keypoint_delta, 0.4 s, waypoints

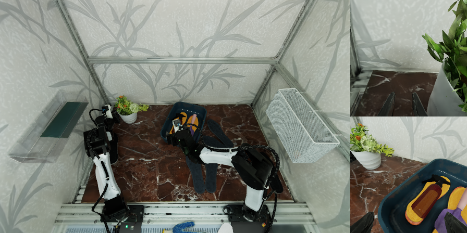R -1 735 508, -37 34 86, 92 -1 40, 93. L -423 823 734, 14 8 99, 98 -18 -12, 21. Camera 889, 0 77 64, 100 0 0

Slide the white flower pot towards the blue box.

R444510520493487500500486505 L480519523549511477562513491
